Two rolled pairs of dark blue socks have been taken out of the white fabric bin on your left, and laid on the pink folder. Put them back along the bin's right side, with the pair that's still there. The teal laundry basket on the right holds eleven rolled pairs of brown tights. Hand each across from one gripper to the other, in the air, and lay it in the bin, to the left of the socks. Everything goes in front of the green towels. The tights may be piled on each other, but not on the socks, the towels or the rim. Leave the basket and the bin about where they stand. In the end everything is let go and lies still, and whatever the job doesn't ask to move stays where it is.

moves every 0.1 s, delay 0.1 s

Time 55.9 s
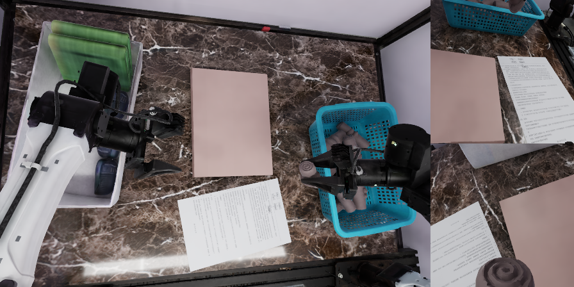C575 R572631257412547504520530593038 L511634266593534483494470405080

R451452519509507538490 L541473499496498474500
R451453519508507537490 L542471500497499474500
R454458518507506534490 L542470500498500475500
R463461517507506529490 L538470497499501477500
R472459515508506525490 L537470492499502478500
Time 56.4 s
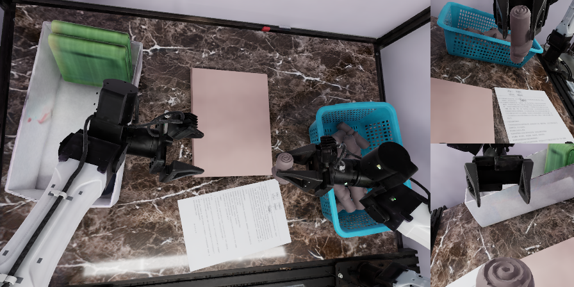C575 R554626261402517511517536592038 L521634266598517488495464407080

R481458514508506521490 L535470488500503480500
R484462512508506518490 L532473487500504482500
R486467510507505515490 L527478487500504484500
R487469509508504513490 L522486489499503487500
R489469509508504512490 L516491492499502490500
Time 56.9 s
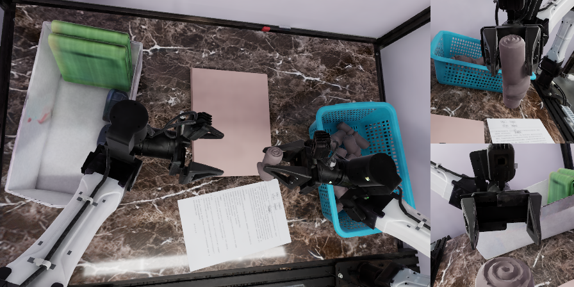C575 R548622263401504516517539591038 L531628264599502486488464407080

R490467510509503512490 L511491497500500492500
R490467510509503512490 L510493499501499494500
R489467509509503512490 L510498499500499495500
R492469508508503511490 L509502500500499497500
R494471507508502510490 L507504501499499497500
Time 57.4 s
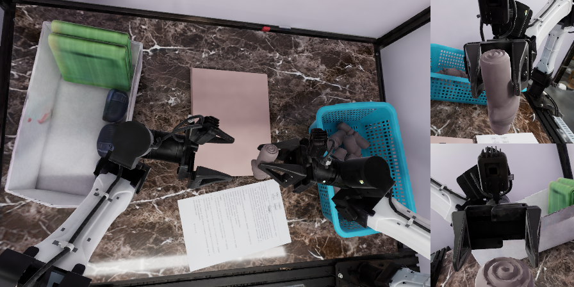C575 R544620264402499519517540590038 L534625262599495484483465408080

R497472506508502509490 L505504502
R498473507508502508490 L504504503
R498474506508501507490 L504505502
R498474506508501507490 L504505502
R499477505508501506490 L504505502
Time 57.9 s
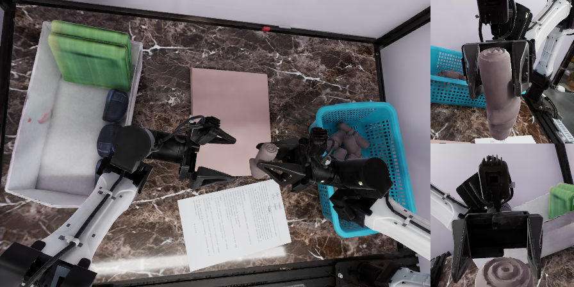C575 R544617265402495519516539591038 L534625262599494484483465408080

R500484503506501505490 L503503501
R501492501504501503490
R501497501
hold
hold
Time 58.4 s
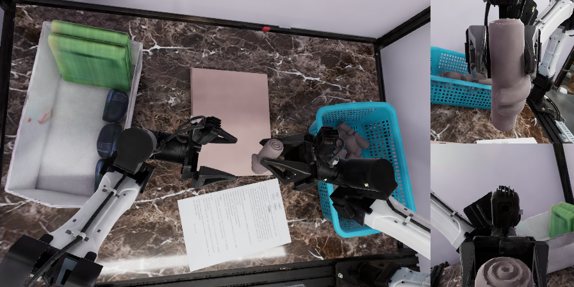C575 R543612265403489520515534593038 L535626263599493485484465408080

R500502500
R500503500
R500503500
R500502500
R500502500
R500503500
R500502500
R500502500 L508499498500499500500
R500502500 L516498497500499499500
R500502500 L525497495500499497500
R500502500 L528496495501498496500
R500502500 L524496500501497496500
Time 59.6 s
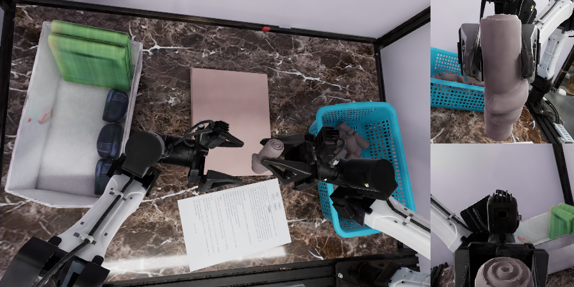C575 R543612265403489520515534593038 L541626259598492484483464408080

R500502500 L521492504503497495500
L517487506504497495500
L515486506504497496500
L513488504503498496500
L512490503503498497500
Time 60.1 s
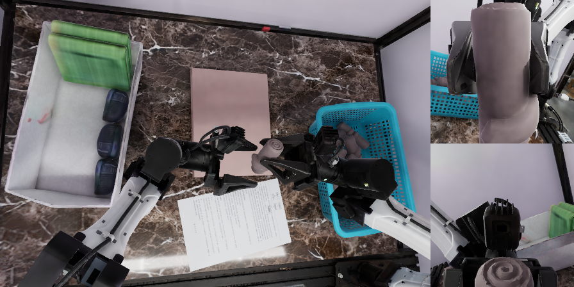C575 R543613265403490520515534593038 L547626259599490486484464408080

L511491504502498497500
L511492504502498498500
L511492504502499498500
L508493505502499498500
L506494505
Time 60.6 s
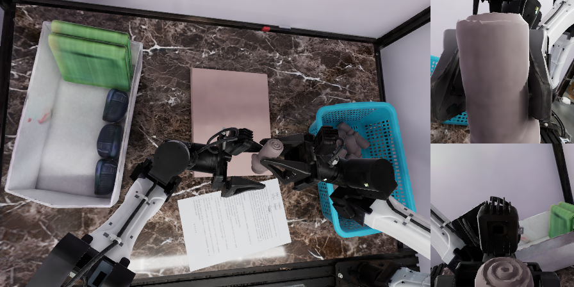C575 R543613265403490520515534593038 L551625258598489486483465408080

L504496505
L503495505
L503495505
L503495504
L502496504
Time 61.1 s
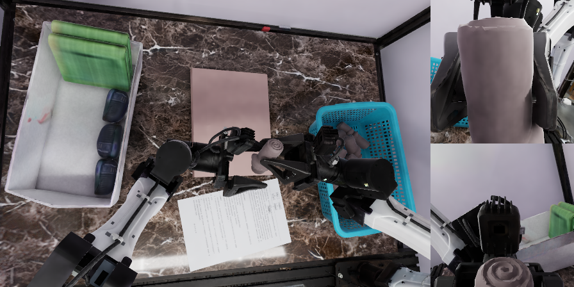C575 R543613265403490520515534593038 L551624259598488487484466407080

L501498502
hold
hold
L500500500500500500460
L500500500500500500460
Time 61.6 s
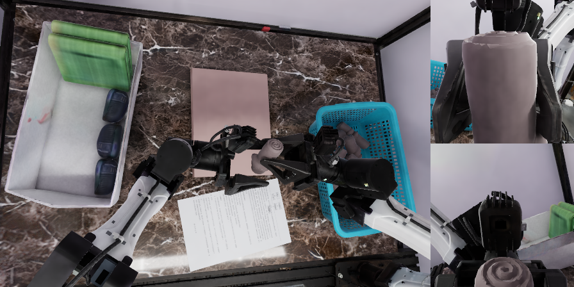C575 R543613266403490520515534593038 L551624260598488487484466407067

L500500500500500500460
L500499499501501500460
L500499498501501500460
L500499498500501500460
L500499498500501500460
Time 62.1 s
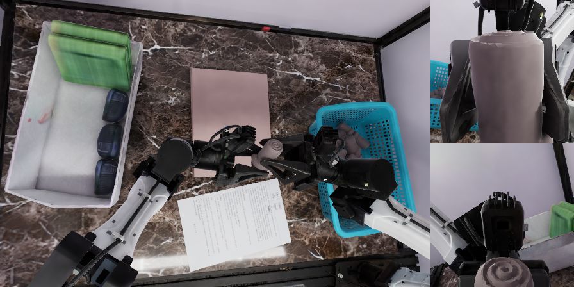C575 R543613265402490520515535593038 L551624260599488488485467407042

L500499498
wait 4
R500501500500500499529
R500501500500500499529
R500501500500500499528
hold
hold
hold
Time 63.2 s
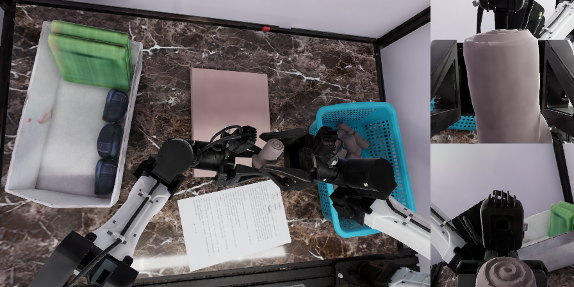C575 R543613265402491520515534593066 L552624260599488488484466407041

hold
R500498500
R500498500
R512499498 L485501502501500502490
R523500495499500499500 L470503504502501503490
R523501494 L469504504502501503490
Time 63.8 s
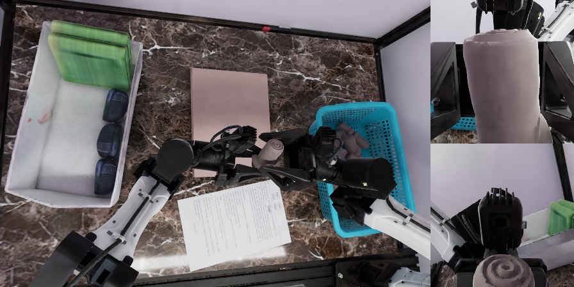C575 R544616265402493520517535592066 L551625259598489486483466408041

R530496492499500496500 L459504503504501506490
R532492490500500494500 L456502500506503508490
R536497487498499491500 L452502496508505511490
R529499489499499492500 L461501495507505509490
R527506490498499490500 L460508493506505512490
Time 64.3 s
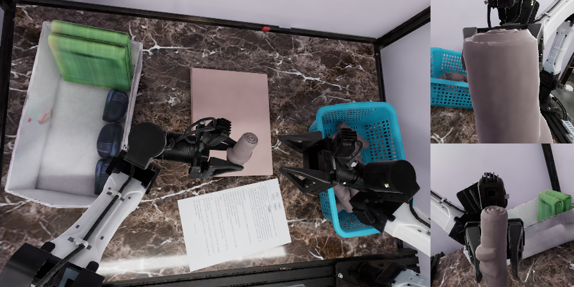C575 R557613265403499525523536590066 L535624264599498486486471405041

R527513489496499487500 L459516491504506514490
R533516488494499485500 L453519490504507517490
R526510489496498488500 L461511490504506513490
R527511488496498488500 L452512488504506515490
R527516487494498486500 L444512482505507518490
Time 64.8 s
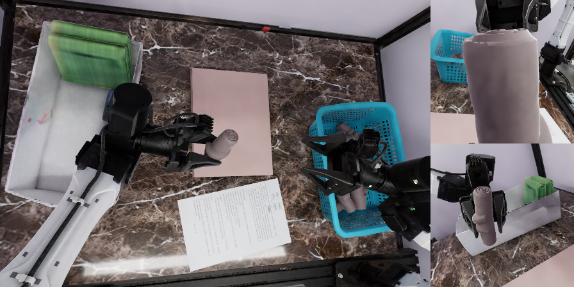C575 R567614264405512528530536588066 L526628266598513485488476404041

R528516488494498485500 L442512479504508519490
R534512488494499484500 L435515478504508523490
R534508487494499483500 L429521478503508527490
R528503488496498486500 L434523475501508526490
R529502488496498485500 L432522473500509528490
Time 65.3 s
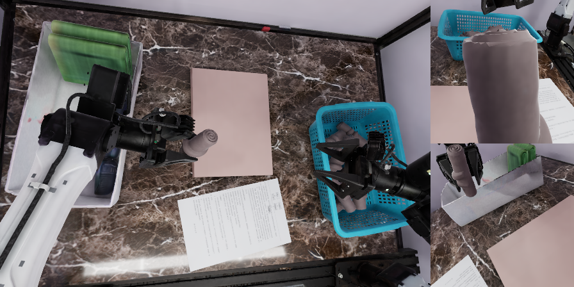C575 R579620263410533529541536584066 L511629267594532486490485402041

R532505487495499484500 L435519471500509529490
R527504489495499487500 L453516472497508522490
R530504489495500485500 L457516474496507522490
R533504488495500483500 L457514479497506523490
R526502491496500486500 L465509484498504518490
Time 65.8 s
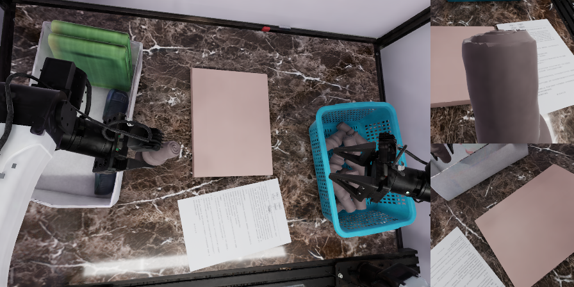C575 R590623261418550528548534581066 L493634263579559482488487402041

R531503490496500485500 L460508486498503520490
R533505488494500484500 L456509485498503521490
R527502490496500487500 L465504485498503517490
R530502491495501485500 L461505485498503519490
R532507489494500484500 L458506484498503521490
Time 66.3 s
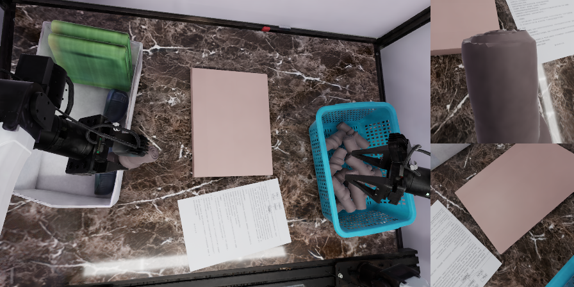C575 R601624260430565528557528577066 L480639263563576482489486402041

R526505491495500487500 L465502484498503517490
R531507492494501486500 L461503484498503519490
R532509491492501484500 L458505484498503521490
R527507493493501487500 L465503484498503518490
R531506493494501486500 L460506484497503519490
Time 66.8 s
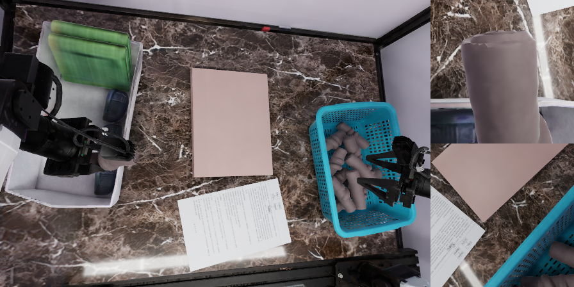C575 R613626259444578526564521574066 L467644262543589482490485402041

R533508490493501485500 L457509483496503520490
R529506492494501486500 L461509483496503518490
R532506493494501486500 L459515483495504519490
R532506491493500486500 L458520482495504519490
R533506492493501486500 L460521483495504518490
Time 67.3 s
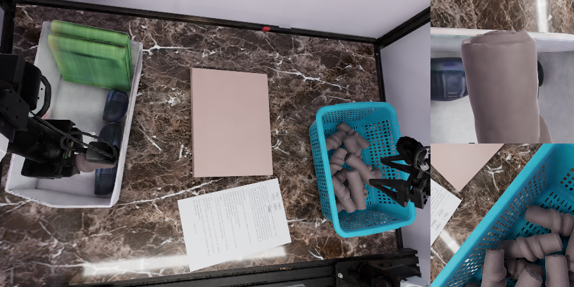C575 R624629257459588523569513571066 L454648261522595480491482402041

R535506492493501486500 L459526484495504518490
R535506491493501487500 L460529486496505518490
R535506491493501487500 L462532485495505518490
R528504492495500490500 L469527487495505514490
R524503493495499491500 L476526488496504510490
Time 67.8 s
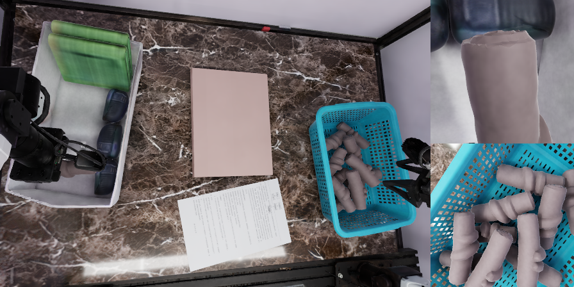C575 R637632256475595519574506567066 L442658258501597478492478403041

R521502493496499493500 L482526488496503507490
R520502494496499494500 L486528486494502505490
R518501495496500495500 L488525486494502504490
R514501495497499496500 L490523487494502503490
R511500496497499497500 L491522485493501503490
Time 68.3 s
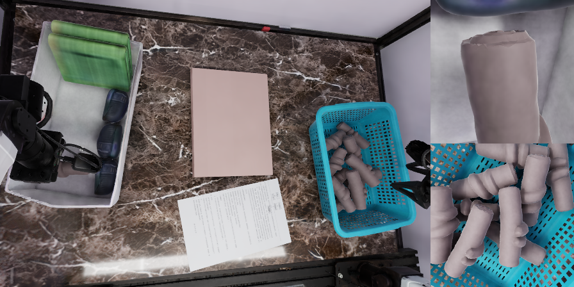C575 R644633255484597517575501567066 L438665259495598480491480403041

R509500496497499498500 L492520483492501502490
R508500496497499498500 L492519483492501502490
R508500497497500498500 L492518482492501502490
R508500497 L492519482492501501490
R506499497 L493516482492501501490
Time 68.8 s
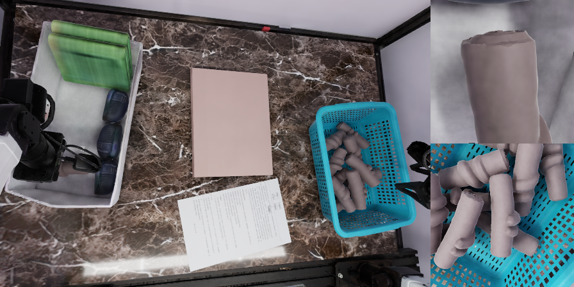C575 R647634254487598516575499566066 L437669259492598480491480402041

R504499498 L494513482492501501490
R501498498 L496511482492501500490
R500498498 L496509481492501500490
R500498498 L497509480491501500490
R500498498 L497509480491501500490
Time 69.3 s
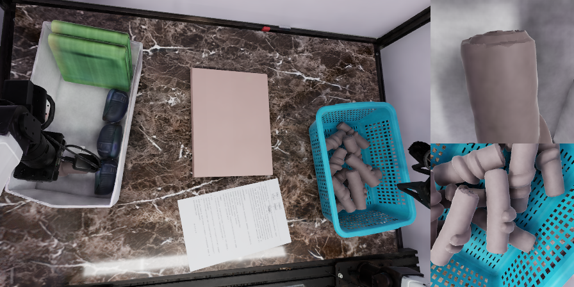C575 R648634254488598515575499566066 L436670259492598480491480403041

R499499498 L497507482492501500490
R499500498 L498504486494500500490
R498500498 L499502489495500500490
L500501490495500500490
L500501491496500500490
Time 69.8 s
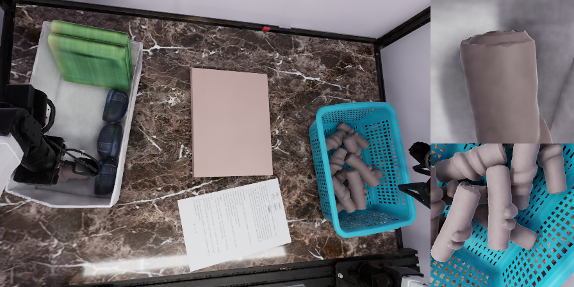C575 R649633253488598514574500567066 L436672257492597477491476403041

L500501493496500500490
R498499501 L500502496
L500501498
hold
hold
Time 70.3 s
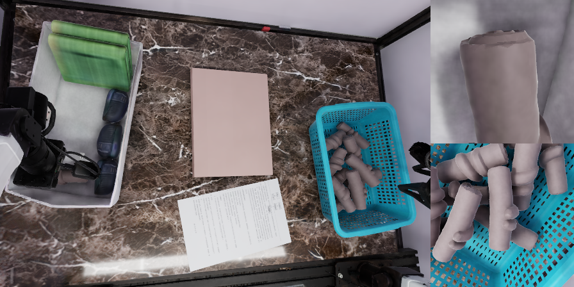C575 R648633253487598514574500567066 L436672254493596473490473404041

hold
hold
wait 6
R500506501501500500492 L500500502501500500514
R500511501501500501492 L500500502501500500511
R499518501502500502495 L500500502501500500510
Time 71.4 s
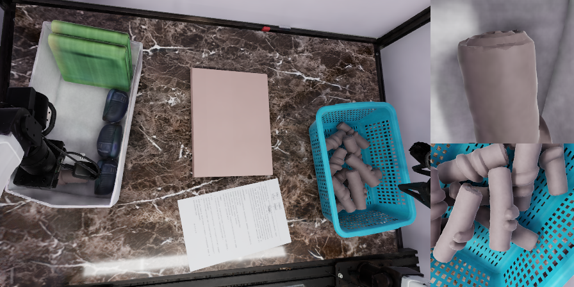C575 R648633254487598515574500567059 L436673254492596472490471405052

R499524499503500503500 L501498503
R499528498504500504500 L504483509505500499500
R500527500507500504500 L506471515506500498500
R499524502509499504500 L509459523509500496500
R499523504509498504500 L511451529512499494500
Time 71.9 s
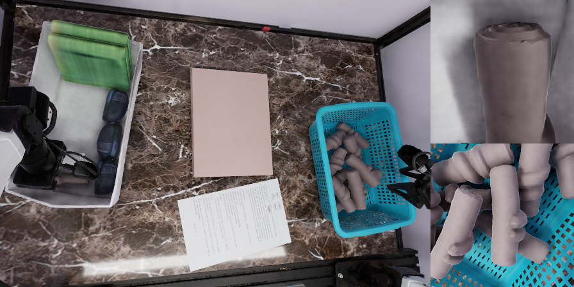C575 R648643252483597515575503566059 L435670256491596472491472405051

R499520505509498504500 L514453526512499492500
R499520505509498503500 L518453524512499489500
R499521504509499503500 L520451525514499488500
R499520503508499503500 L521451527515500487500
R499520504508499503500 L522450528516500487500
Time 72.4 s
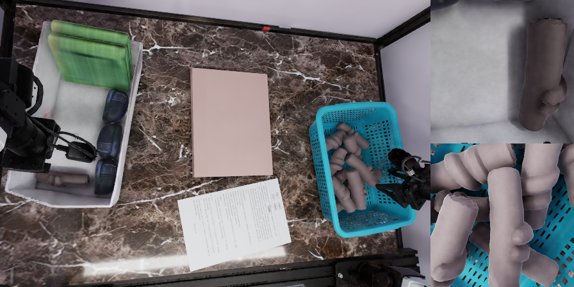C575 R647651253478595520575503566059 L438657267498599484490484402051

R499520504507499502500 L522450528516501486500
R499520503506498502500 L521453528516501487500
R499514503505498501500 L518463520513501489500
R500512503505499501500 L517470517510501490500
R500512502503499500500 L516474515508501491500
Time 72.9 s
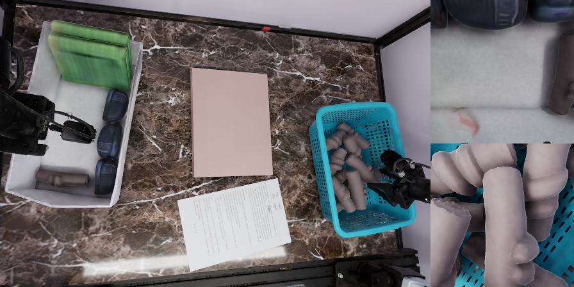C575 R647657254476594525574501567059 L442646275508600498489498401051

R499515499 L515473517509501492500
R499514498 L515478517507501492500
R499514498 L514485513505501493500
R499514497 L514488512504501493500
R499514497 L514488511504501494500
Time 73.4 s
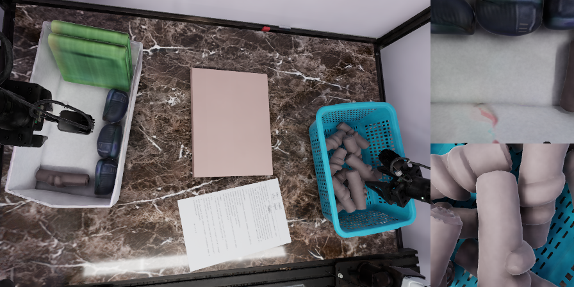C575 R647659255476593527574500567059 L443639279511599504489505401051

R498514496 L514486512505501494500
R498513496 L514486513506501494500
R498512496 L513488511505501494500
R499511496 L512490509504501494500
R499510496 L511492508504500495500
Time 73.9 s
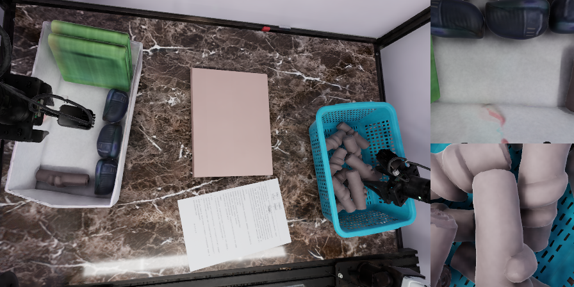C575 R647660255476593527574500567059 L444637282513599505489507401051

R499510495 L511493507504500495500
R498509495 L510493506504501495500
R498509495 L510493506504501495500
R498507495 L509493506504501496500
R499503498 L507494506504500497500
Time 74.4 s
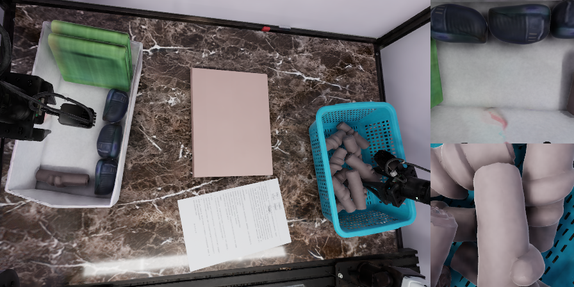C575 R647662255476594526574500567059 L446636282516599506489508401051

L504495505503500499500
L501497503
R500501498 L499497503
L498498502
L498498502
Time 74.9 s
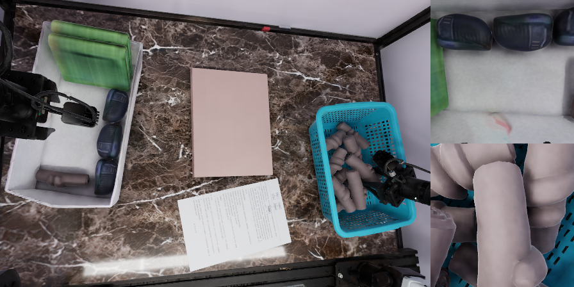C575 R647663255476593527574500567059 L447636283518598507488509401051

L499499501
hold
hold
hold
hold
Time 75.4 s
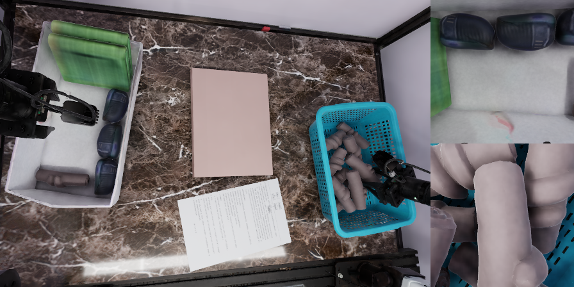C575 R647663255476593527574500567059 L447635283517598508489510401051

hold
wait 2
R500500499500500501460 L509498496502502499529
R500500499500500501460 L519496494503503498529
R500500499500500500460 L532492490507505495520
R500499500500500500460 L542485490511507493500
